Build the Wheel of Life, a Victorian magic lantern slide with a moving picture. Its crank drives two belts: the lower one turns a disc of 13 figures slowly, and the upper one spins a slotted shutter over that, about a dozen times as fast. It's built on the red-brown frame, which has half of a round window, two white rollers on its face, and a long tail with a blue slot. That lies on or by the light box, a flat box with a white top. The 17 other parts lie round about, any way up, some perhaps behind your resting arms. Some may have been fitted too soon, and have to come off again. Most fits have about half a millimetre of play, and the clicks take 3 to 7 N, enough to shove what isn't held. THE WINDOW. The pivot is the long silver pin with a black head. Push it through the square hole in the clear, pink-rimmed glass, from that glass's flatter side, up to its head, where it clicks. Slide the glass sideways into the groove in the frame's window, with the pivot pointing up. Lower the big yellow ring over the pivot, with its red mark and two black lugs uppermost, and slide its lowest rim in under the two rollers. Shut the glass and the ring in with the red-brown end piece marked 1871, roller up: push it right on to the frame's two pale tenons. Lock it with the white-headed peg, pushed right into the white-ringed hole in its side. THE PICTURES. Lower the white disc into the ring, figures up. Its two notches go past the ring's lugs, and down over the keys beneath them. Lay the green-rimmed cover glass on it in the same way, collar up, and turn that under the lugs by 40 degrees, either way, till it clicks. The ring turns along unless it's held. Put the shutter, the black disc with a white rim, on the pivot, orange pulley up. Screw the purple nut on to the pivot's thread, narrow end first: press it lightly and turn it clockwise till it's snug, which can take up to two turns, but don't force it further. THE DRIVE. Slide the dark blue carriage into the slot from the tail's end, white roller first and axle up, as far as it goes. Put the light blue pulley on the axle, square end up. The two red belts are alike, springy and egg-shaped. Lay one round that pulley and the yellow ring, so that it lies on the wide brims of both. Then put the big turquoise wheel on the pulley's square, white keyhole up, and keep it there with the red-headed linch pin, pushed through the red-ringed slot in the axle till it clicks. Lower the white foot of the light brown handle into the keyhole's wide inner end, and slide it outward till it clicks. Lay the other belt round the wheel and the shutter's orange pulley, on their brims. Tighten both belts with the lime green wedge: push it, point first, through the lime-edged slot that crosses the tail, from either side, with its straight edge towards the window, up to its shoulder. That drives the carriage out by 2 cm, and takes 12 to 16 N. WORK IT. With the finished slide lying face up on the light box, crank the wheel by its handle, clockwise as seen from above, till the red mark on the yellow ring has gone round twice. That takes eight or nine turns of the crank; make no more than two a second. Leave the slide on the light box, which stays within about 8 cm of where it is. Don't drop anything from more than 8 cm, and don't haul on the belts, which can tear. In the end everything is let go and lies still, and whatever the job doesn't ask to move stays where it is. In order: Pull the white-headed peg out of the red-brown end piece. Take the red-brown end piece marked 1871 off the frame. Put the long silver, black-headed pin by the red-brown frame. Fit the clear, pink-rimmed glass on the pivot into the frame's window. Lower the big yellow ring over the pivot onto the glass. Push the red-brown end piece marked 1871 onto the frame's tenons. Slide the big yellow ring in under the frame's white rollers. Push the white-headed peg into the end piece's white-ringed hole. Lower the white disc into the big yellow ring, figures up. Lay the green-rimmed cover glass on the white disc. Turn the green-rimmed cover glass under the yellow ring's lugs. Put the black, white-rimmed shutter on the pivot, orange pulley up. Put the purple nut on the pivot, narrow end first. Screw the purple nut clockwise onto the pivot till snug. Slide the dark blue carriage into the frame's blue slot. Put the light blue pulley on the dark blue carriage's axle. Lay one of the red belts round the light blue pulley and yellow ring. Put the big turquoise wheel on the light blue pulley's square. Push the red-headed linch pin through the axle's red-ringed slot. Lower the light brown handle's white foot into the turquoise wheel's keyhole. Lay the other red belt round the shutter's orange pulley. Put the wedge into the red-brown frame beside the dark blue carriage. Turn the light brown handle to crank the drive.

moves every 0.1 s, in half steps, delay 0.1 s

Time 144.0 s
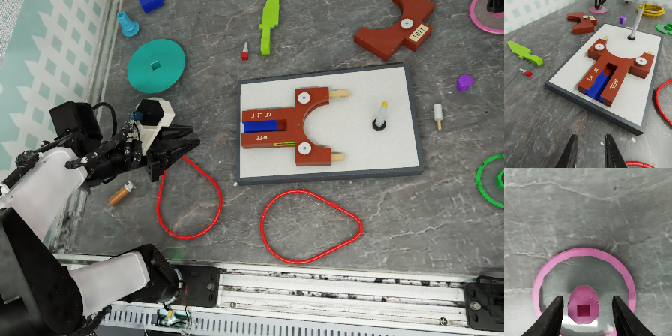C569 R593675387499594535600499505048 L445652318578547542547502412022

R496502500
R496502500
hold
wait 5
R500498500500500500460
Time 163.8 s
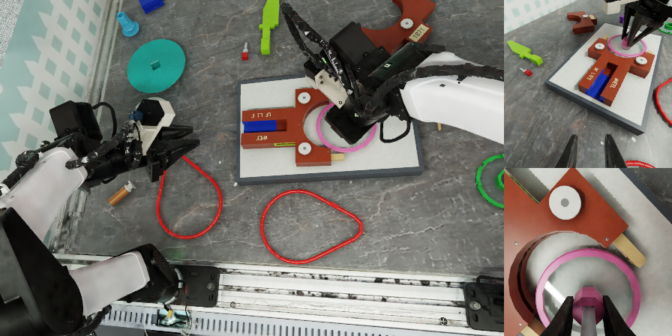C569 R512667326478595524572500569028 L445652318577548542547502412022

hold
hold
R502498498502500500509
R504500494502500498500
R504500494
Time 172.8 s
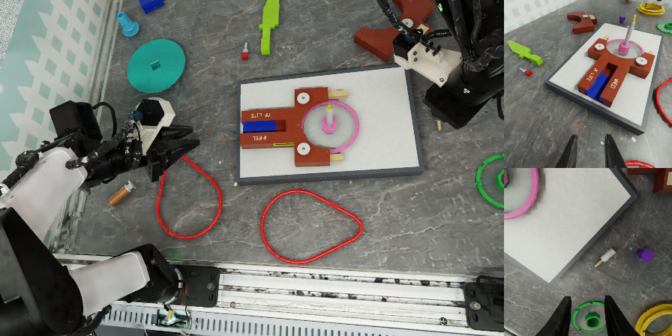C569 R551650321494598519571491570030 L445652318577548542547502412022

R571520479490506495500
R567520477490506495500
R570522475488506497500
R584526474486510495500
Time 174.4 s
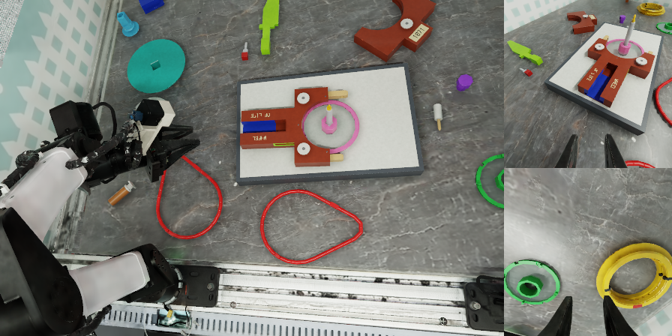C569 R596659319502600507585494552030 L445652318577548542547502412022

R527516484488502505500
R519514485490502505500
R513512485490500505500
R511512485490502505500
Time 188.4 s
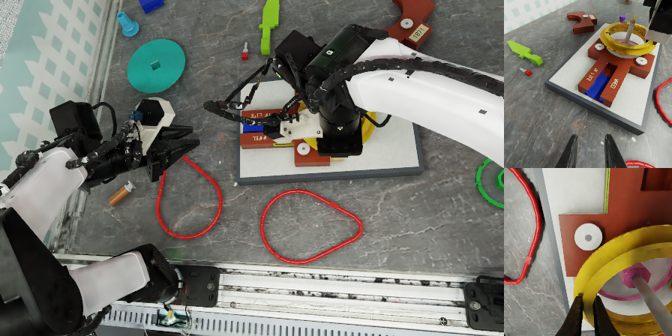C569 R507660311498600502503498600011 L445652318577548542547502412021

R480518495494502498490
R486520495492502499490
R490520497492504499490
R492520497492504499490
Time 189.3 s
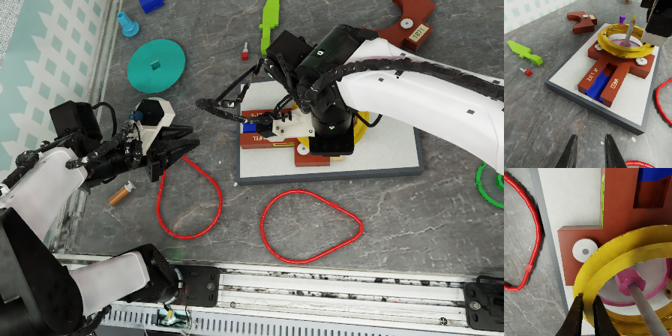C569 R504661312497600502504498600011 L445652318577548542547502412021

R501510490494500498490
R501510490
R501510490
R501508490
R501508490
R501508490
R501508490
R509506491
R517502491496496498490
R521500491
R527498488
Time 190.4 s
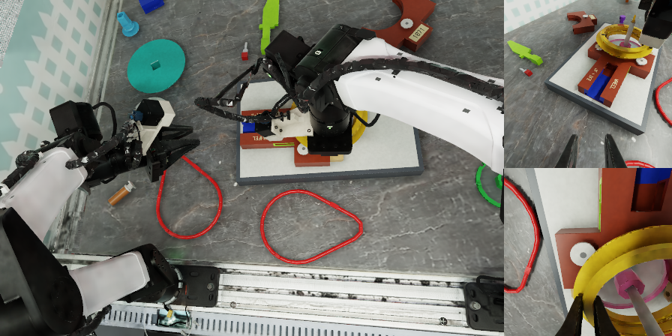C569 R504661312497600502505499600011 L445652318577548542547502412021

R529494488
R529484488
R531478488
R531478488
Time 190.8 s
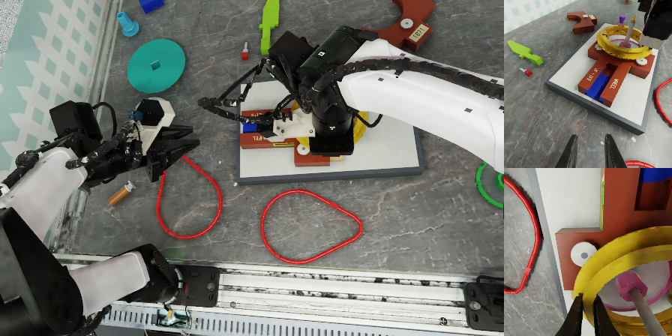C569 R505662312496600501504499600011 L445652318577548542547502412021

R529478486
R529478486
R529478486
R529478486
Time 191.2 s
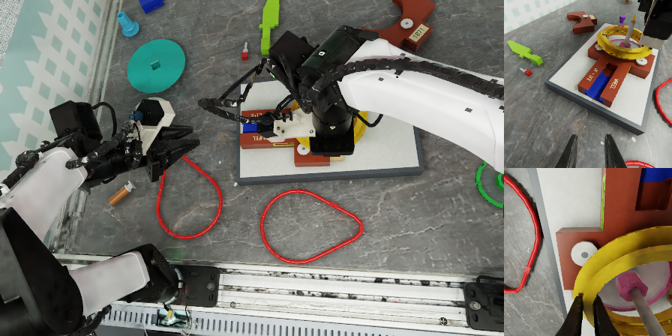C569 R505662312496600501504499600011 L445652318577548542547502412021

R529478486
R524478492
R510480503
R495478520513500507490
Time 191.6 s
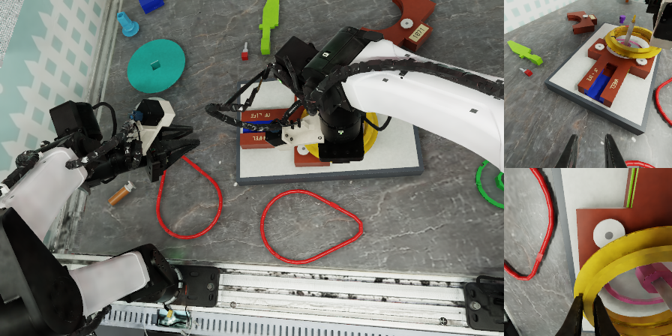C569 R510662307502600493503507600011 L445652318577548542547502412021

R490478529515502509490
R488480529517502509490
R488484529515502507490
R490492523512500505490
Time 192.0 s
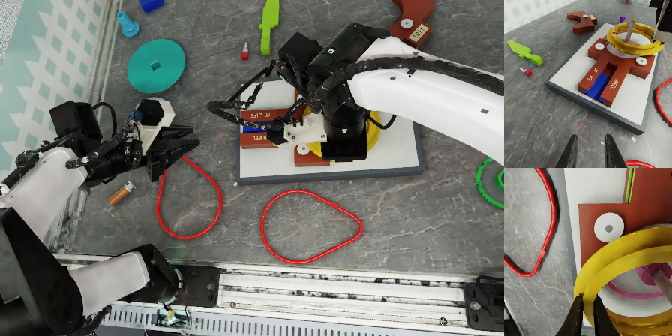C569 R509660308499600496503504600011 L445652318577548542547502412021

R493496517508500501490
R495496510
R498498506
R498496504
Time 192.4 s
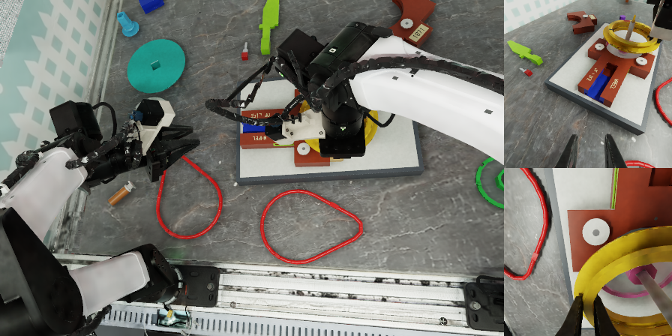C569 R509660310498600499503501600011 L445652318577548542547502412021

R496496502
R496498502
R498498500
hold
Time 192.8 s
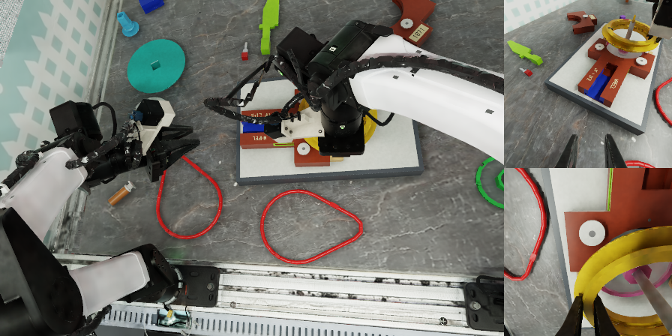C569 R508659310498600500503500600011 L445652318577548542547502412021

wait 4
R502508498
R502514500496500498490
R500520500494500498490
R500524500494500496490
R496524498494502496490
R494526498494502496490
R490526497494502496490
R488526495494500496490
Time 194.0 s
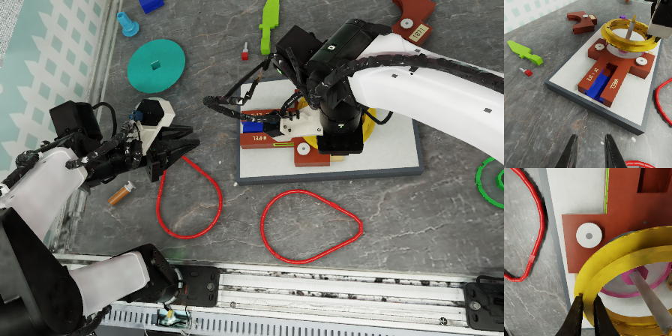C569 R508659311497600500503500600011 L445652318577548542547502412021

R486524495494502496490
R486524495494502496490
R485524491492502497490
R483524489492502497490
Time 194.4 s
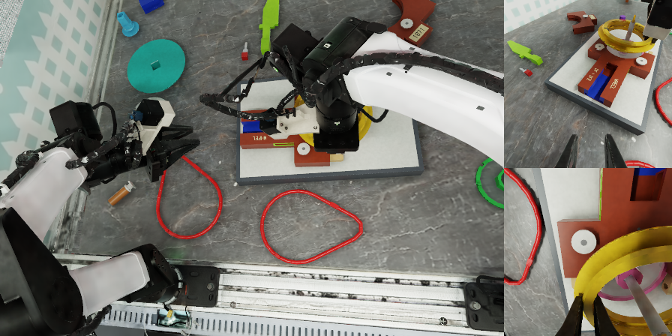C569 R506659312497600501503499600011 L445652318577548542547502412021

R489524489492502495490
R493524488492502495490
R497524488492502495490
R499524488492502497490
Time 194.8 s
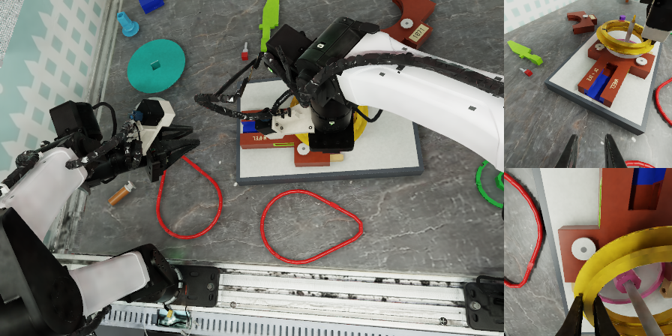C569 R505659312497600500503500600011 L445652318577548542547502412021

R497524488492502497490
R497522490494502496490
R497516492
R499510492
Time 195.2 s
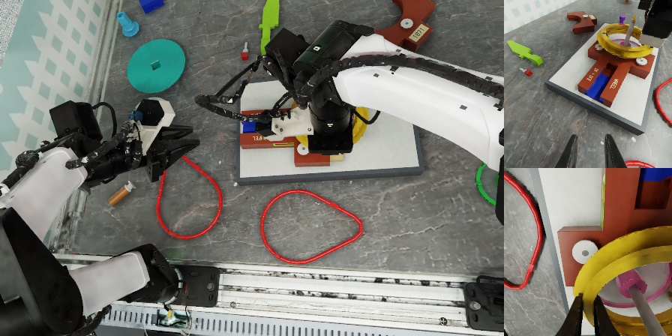C569 R505661312498600499505501600011 L445652318577548542547502412021

R499510492
R500504494
R500504494
R500504494
R500504494
R500504494
R500504494
R500504494
R500504494
R500504494
R500504494
R508502495
R516500495498498500490
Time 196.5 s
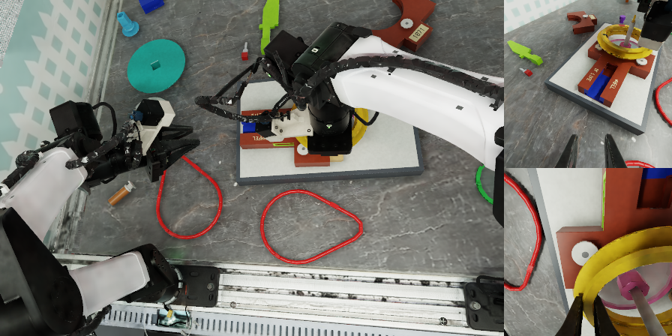C569 R505662312499600499505501600011 L445652318577548542547502412021

R522500493
R528498492498498498490
R530496492496498496490
R532488492496498494490
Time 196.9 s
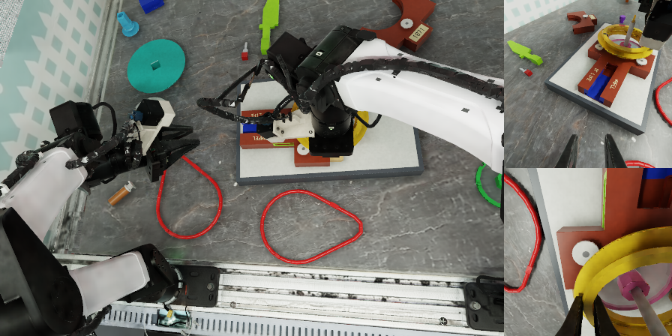C569 R505662311497600500505500600011 L445652318577548542547502412021

R532478494496498494490
R532478494496500494490
R530478494496500494490
R522478501
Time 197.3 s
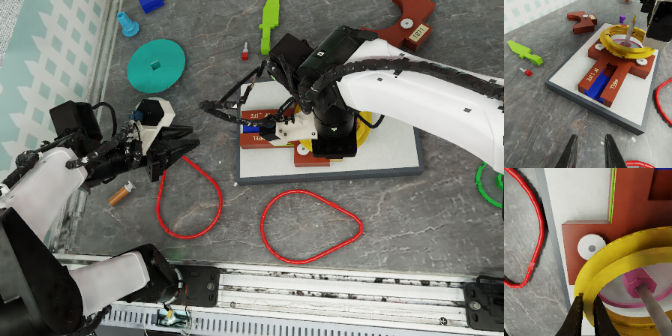C569 R506662310499600498504502600011 L445652318577548542547502412021

R522478501
R522478501
R522478501
R518478499
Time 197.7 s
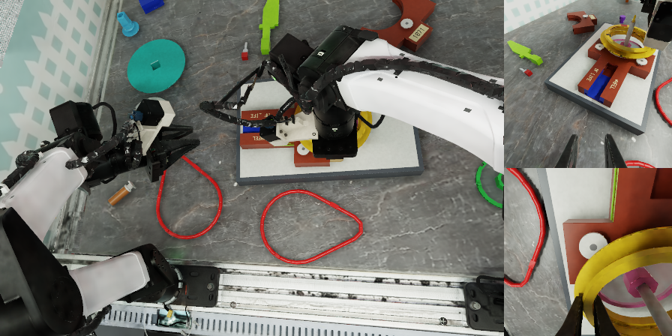C569 R508662309501600495503505600011 L445652318577548542547502412021

R507480512506500502490
R501480520510502505490
R497482520510502505490
R495486518510502503490
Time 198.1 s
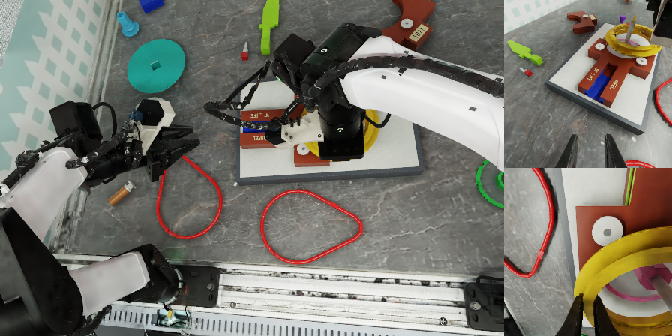C569 R509660308501600494503506600011 L445652318577548542547502412021

R495496514508500501490
R493500513506500502490
R493500511
R494500506
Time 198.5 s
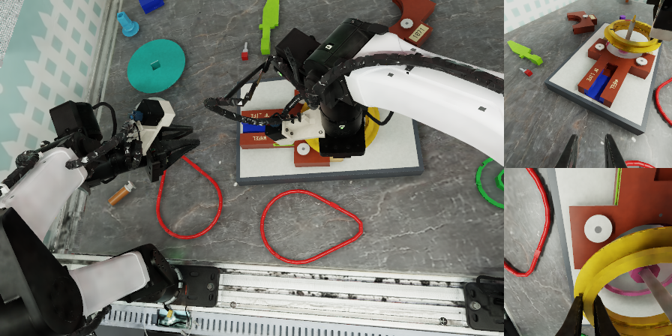C569 R509659309500600497503503600011 L445652318577548542547502412021

R496500504
hold
hold
hold
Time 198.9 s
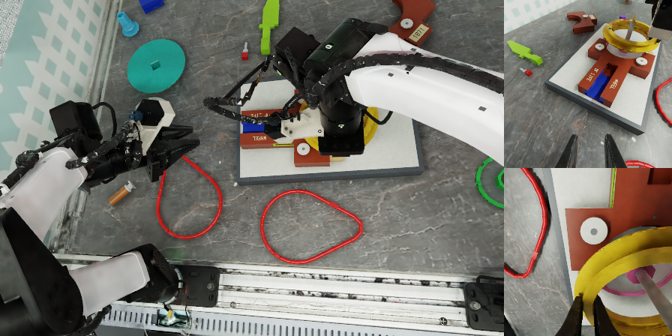C569 R509659310500600498503502600011 L445652318577548542547502412021

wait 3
R500508500
R498514500
R498520500
R500524498496500498490
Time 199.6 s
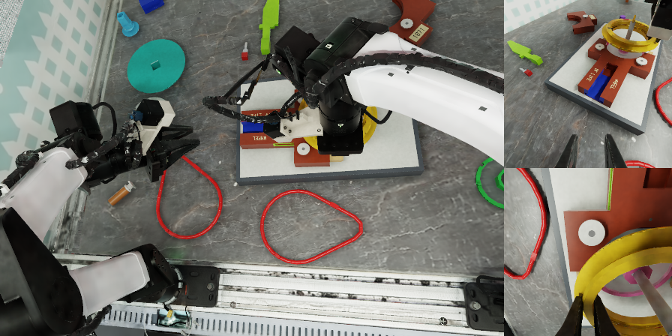C569 R508659311499600499503501600011 L445652318577548542547502412021

R500524494494502496490
R499526492494502496490
R495526490494502496490
R491526493494502496490
R489526493494502494490
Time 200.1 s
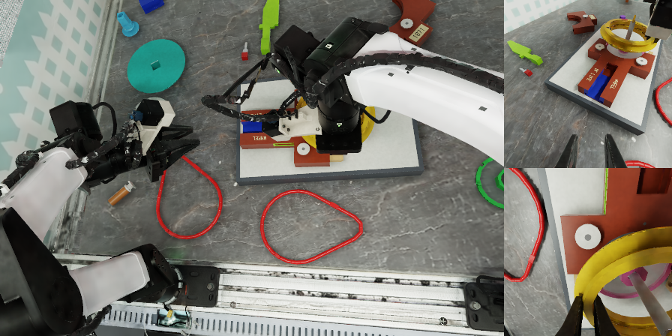C569 R508659311498600500503501600011 L445652318577548542547502412021

R485524493494502496490
R483522491494502496490
R485520491494502496490
R491520491494502494490
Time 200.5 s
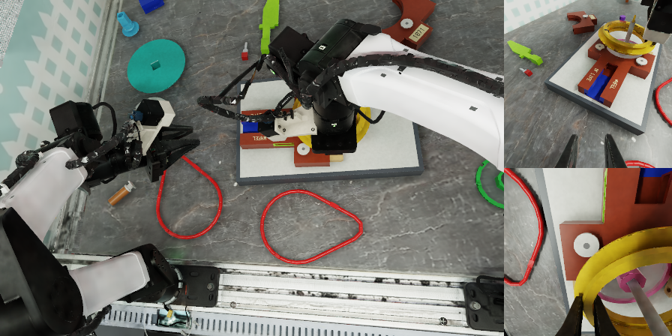C569 R505660312498600500503500600011 L445652318577548542547502412021

R497522490492502495490
R501522488492502495490
R503522488492502495490
R503522488492502495490
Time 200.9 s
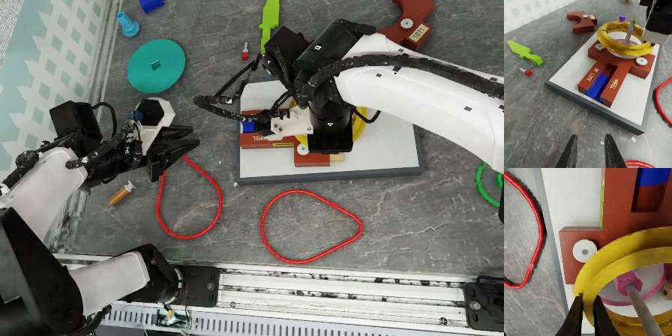C569 R504660312497600500503500600011 L445652318577548542547502412021

R503522488492502495490
R503520488492502495490
R501512490494502496490
R499508490
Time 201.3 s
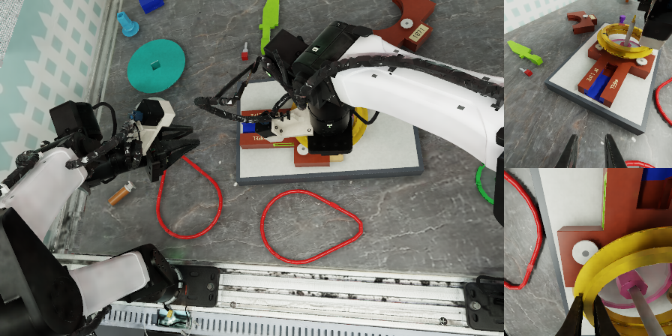C569 R505662312500600498504502600011 L445652318577548542547502412021

R499504492
R499504492
R499504492
R499504492
R500504494
R500504494
R500504494
R500504494
R500504494
R500504494
R500502494
R500502494
R500504494
R500502494
R500502494
R500504494
R508502493
R516500493496498500490
R524500492
R528498492496498498490
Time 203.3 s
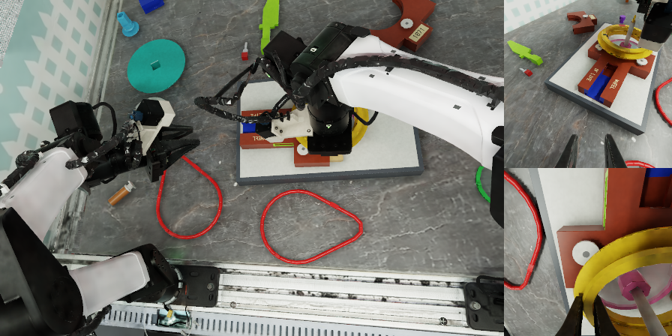C569 R505662312500600498505502600011 L445652318577548542547502412021

R530496492494498498490
R532488492494500496490
R534480492494500496490
R534480492496500496490
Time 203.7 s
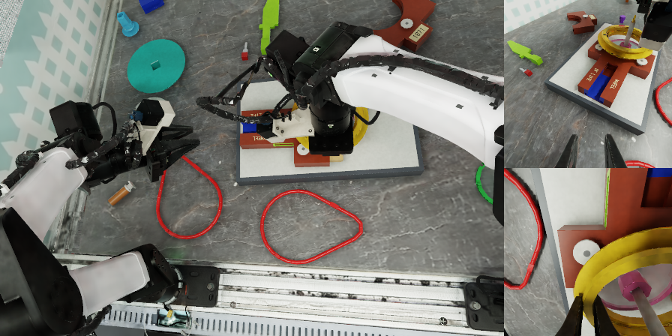C569 R505662311499600497504503600011 L445652318577548542547502412021

R534480492496500496490
R534480492496502494490
R532480492496502494490
R532480492498502494490
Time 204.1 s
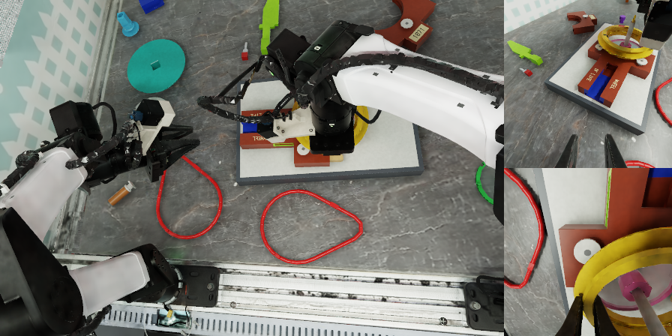C569 R505662311498600497503503600011 L445652318577548542547502412021

R532480492498502494490
R526482494
R512482505
R498480524514502505490
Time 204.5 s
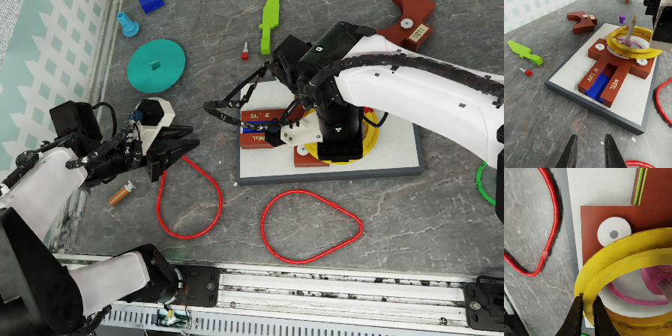C569 R510662306504599487503513599011 L445652318577548542547502412021

R494482532517502507490
R494484532519502507490
R494488532516500505490
R494494524512500503490
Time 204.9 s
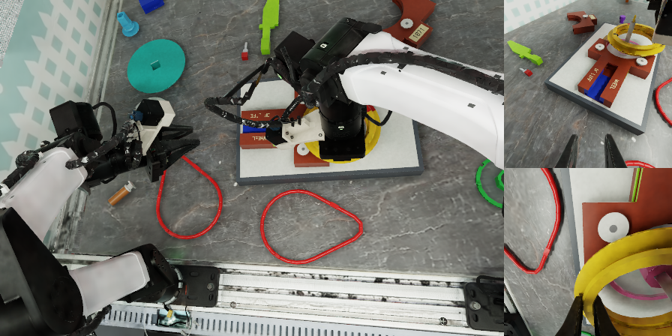C569 R510659308501600491504509600011 L445652318577548542547502412021

R495500516508500501490
R495502510
R496500506
hold
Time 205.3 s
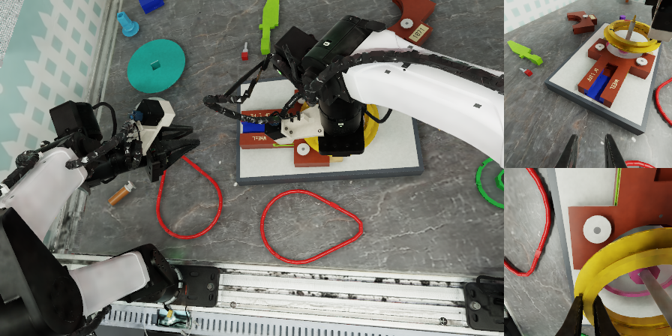C569 R509659310501600495503505600011 L445652318577548542547502412021

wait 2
R500506500496500498490
R500510500494500498490
R500514500490500497490
R500520498488500497490
R500522496488500495490
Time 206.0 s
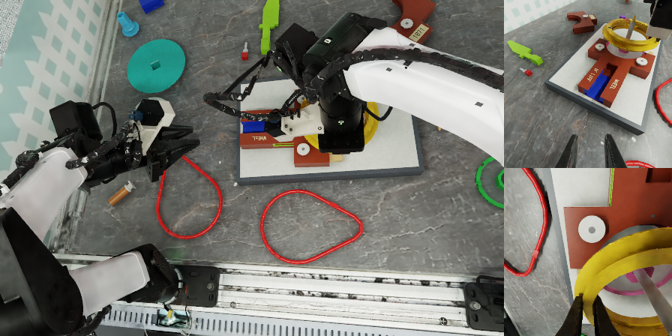C569 R509659311500600496504504600011 L445652318577548542547502412021

R501524490488498495490
R499520490488498497490
R499518490490498497490
R499516490490500497490
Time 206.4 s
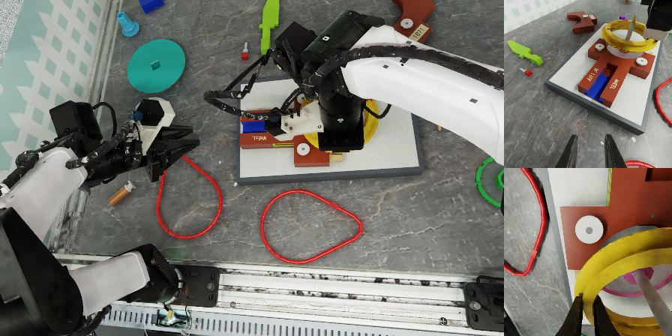C569 R509659311501600494503506600011 L445652318577548542547502412021

R499518490490500497490
R499516492492500497490
R500510494
R500502496
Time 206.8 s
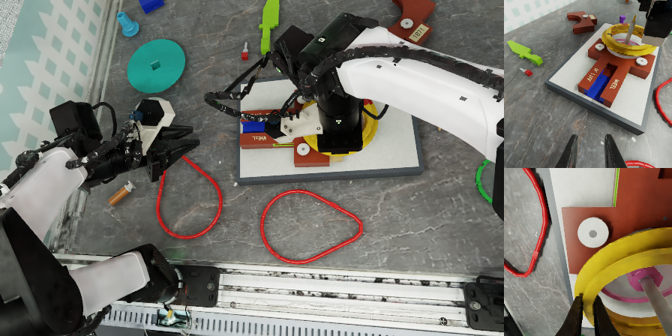C569 R509662310503599490504510599011 L445652318577548542547502412021

hold
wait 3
R498500502
R496500504
R494502504
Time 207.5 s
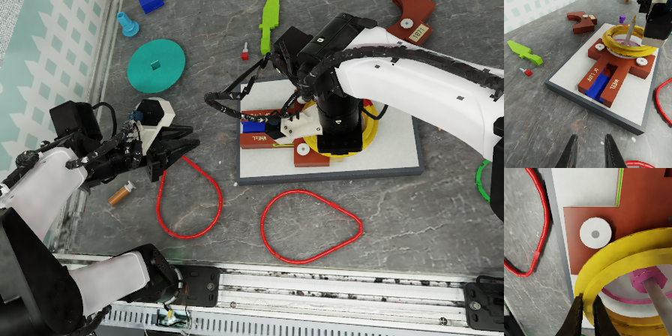C569 R509661310502599490504510599011 L445652318577548542547502412021

R492504503
R490508501
R488506499
R486506499
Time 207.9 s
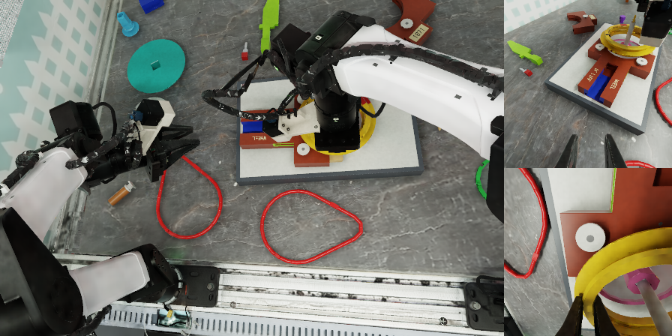C569 R508661311502600490504509599011 L445652318577548542547502412021

R486504497
R482504497
R480504499
R482506501
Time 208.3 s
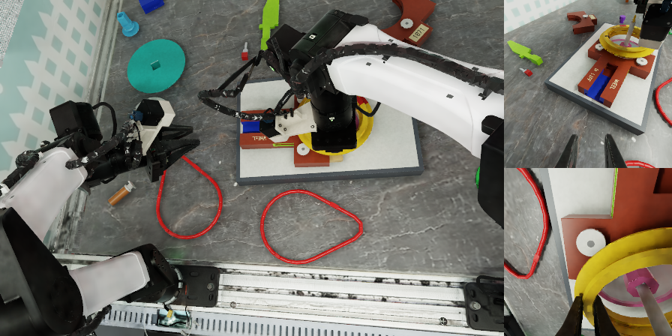C569 R507661311503599489503511599011 L445652318577548542547502412021

R484504501
R490504501
R490504501
R490504501
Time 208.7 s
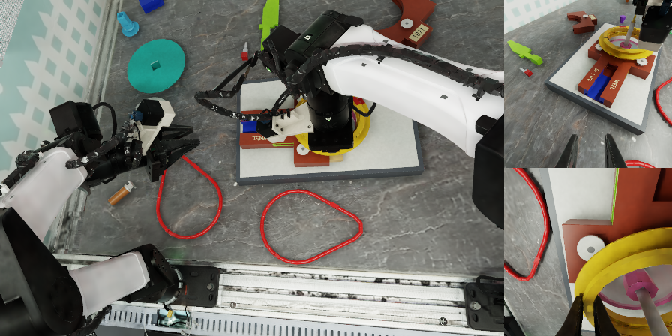C569 R506662311503599489503511599011 L445652318577548542547502412021

R490504501
R490504501
R492504501
R494502500
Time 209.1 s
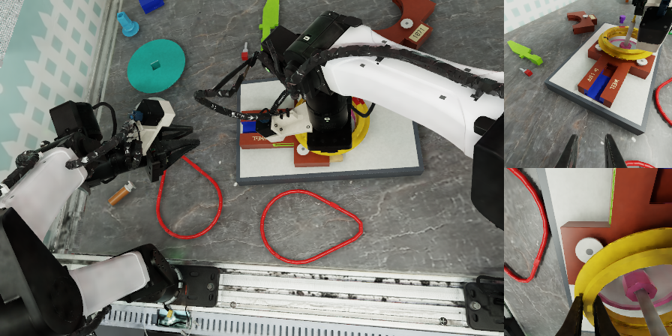C569 R505662311503599490504510599011 L445652318577548542547502412021

R496502500
R496502500
R496502500
R496502500
R496502500
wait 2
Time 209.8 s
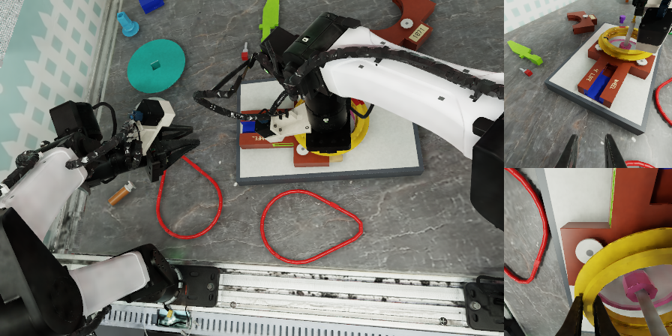C569 R505662311503599490505510599011 L445652318577548542547502412021

hold
hold
hold
hold
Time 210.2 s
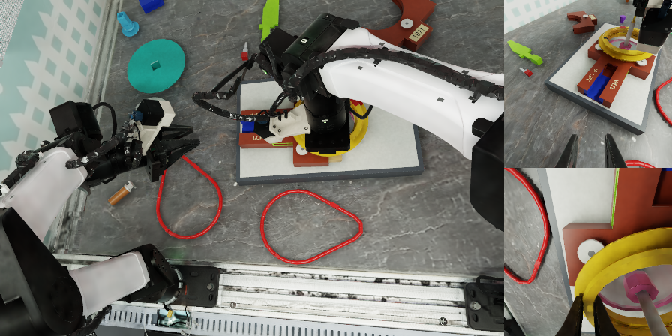C569 R505662311503599490504510599011 L445652318577548542547502412021

hold
R502502500500502500514
R502502500500502500512
R502502500500500500510
R512500495
R516500495498500494500
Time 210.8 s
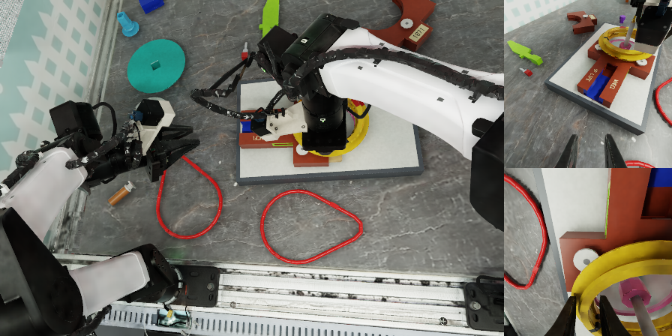C569 R503662312500600492504508600023 L445652318577548542547502412021

R516500495498502494500
R514486493498502494500
R514470493498500494500
R510454499
R503440510
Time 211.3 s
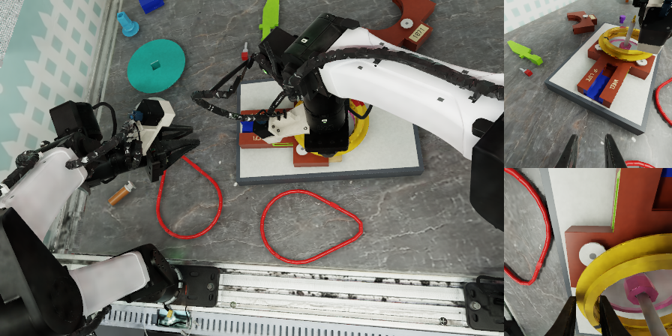C569 R504660310502599489504511599023 L445652318577548542547502412021

R501452510
R506474504
R512494499498502494500
R510498501
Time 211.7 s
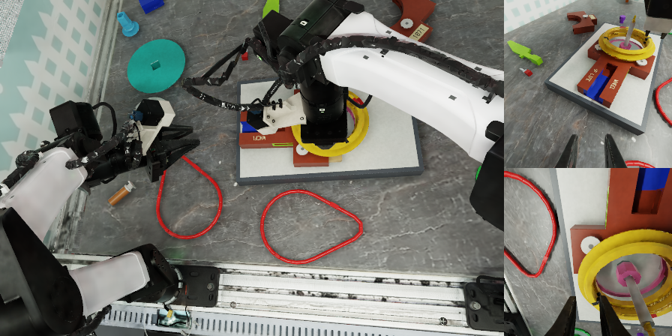C569 R503654311501600490503510599023 L445652318577548542547502412021

R506498504
R504498506
R503496508
R503496508
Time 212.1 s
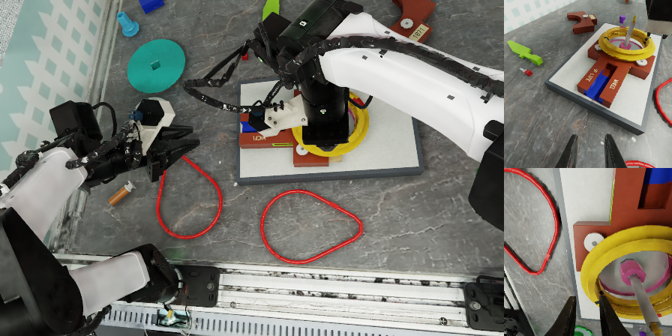C569 R504654311502599489504511599023 L445652318577548542547502412021

R502496506
R502498504
hold
hold
